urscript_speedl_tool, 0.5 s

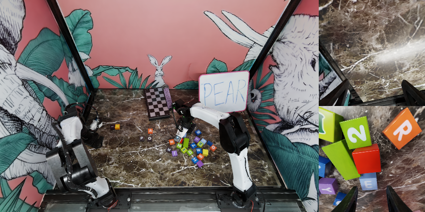R 165 828 476, 1 100 0, -85 1 53, 49. L -340 763 369, 3 100 8, 94 0 -34, 92. Camera 863, 1 77 64, 100 -2 0

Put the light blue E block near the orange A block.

speedl(in_tool([-0.001, -0.002, 0.005, 0.00, 0.00, 0.00]), a=5) # right
rq_move(121) # right
speedl(in_tool([0.000, 0.000, 0.000, 0.00, 0.00, 0.00]), a=5) # left
rq_move(0) # left
